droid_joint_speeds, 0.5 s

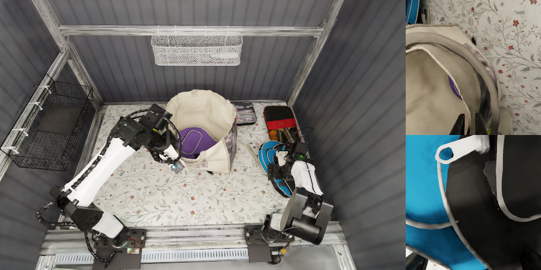R joints -24 75 43 -43 -6 -21, 240 -388 63, 27 0 -96, -2 -100 0, 93. L joints -39 88 103 -78 11 107, 243 66 287, 21 -42 -88, -47 75 -47, 9. Camera -161 -16 970, 57 -3 -82, -3 -100 1

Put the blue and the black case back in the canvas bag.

[0.17, -0.02, -0.12, 0.18, 0.23, 0.13, 0.00, 0.00, 0.00, 0.00, 0.00, 0.00, 0.00, 1.00]
